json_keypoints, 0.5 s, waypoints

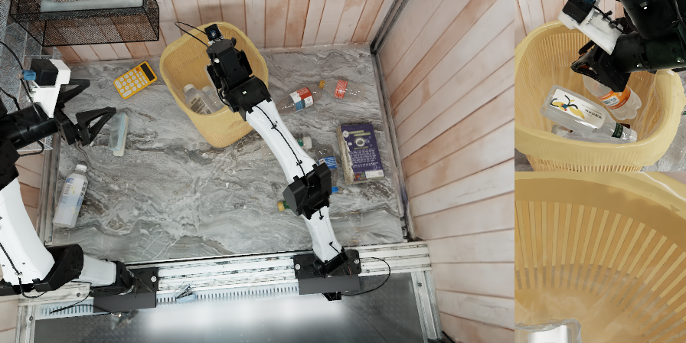R 563 -53 273, 82 14 -56, 28 -94 18, 29. L 350 187 488, 56 -73 -39, -78 -62 6, 80. Camera 21 -95 1075, 26 -2 -97, -8 -100 0
{"right": {"points": [464.8, -69.7, 339.6, 556.4, -30.0, 268.5, 570.2, -76.6, 277.5]}, "left": {"points": [282.6, 274.6, 533.9, 310.9, 155.4, 490.3, 388.7, 217.8, 484.8]}}

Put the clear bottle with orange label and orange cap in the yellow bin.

{"right": {"points": [465.0, -69.6, 339.9, 554.1, -20.7, 267.4, 573.3, -85.7, 279.9]}, "left": {"points": [282.5, 274.6, 533.8, 310.8, 155.4, 490.3, 388.7, 217.8, 485.0]}}
